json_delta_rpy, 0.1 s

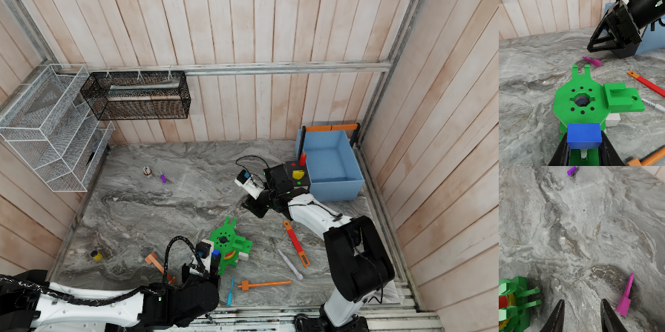R 369 -78 124, 39 62 -68, 82 -56 -3, 36. L 175 21 144, 87 -31 -39, -34 -94 0, 26. Camera -115 -96 903, 63 1 -78, -2 -100 -3

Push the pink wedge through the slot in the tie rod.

{"right": {"position": {"x": 4.9, "y": -8.0, "z": -5.5}, "rotation": {"roll": 1.3, "pitch": -1.0, "yaw": -4.4}, "grip": 0.39}, "left": {"grip": 0.00}}
